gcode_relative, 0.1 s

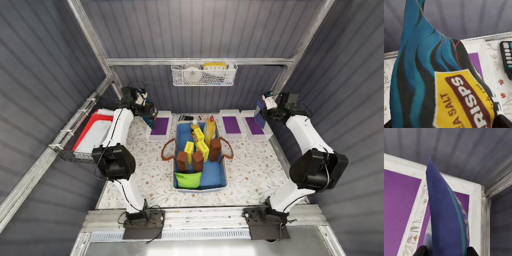R 510 -392 261, 78 -3 -63, 15 -96 24, 31. L 548 343 257, 71 -5 -70, -14 -99 -7, 78. Camera -50 61 797, 63 -1 -77, -2 -100 -1

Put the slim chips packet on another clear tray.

T1 G91 G1 X1.3 Y-1.1 Z-3.4 A0.1 B0.6 C-0.3 S23.0
T2 G91 G1 X2.3 Y-0.8 Z-6.6 A0.1 B0.9 C-0.4 S71.6
